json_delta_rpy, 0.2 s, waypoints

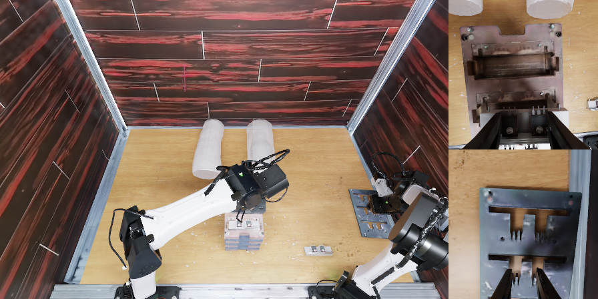R 292 -507 40, 33 0 -95, -3 -100 -1, 24. L 225 -7 212, 37 -6 -93, -4 -100 4, 44. Camera -111 57 890, 63 0 -78, 0 -100 -1

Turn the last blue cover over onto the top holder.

{"right": {"position": {"x": -0.3, "y": 0.2, "z": -0.1}, "grip": 0.26}, "left": {"position": {"x": 6.9, "y": 2.0, "z": 19.0}, "rotation": {"roll": -2.1, "pitch": -4.3, "yaw": 1.5}, "grip": 0.00}}
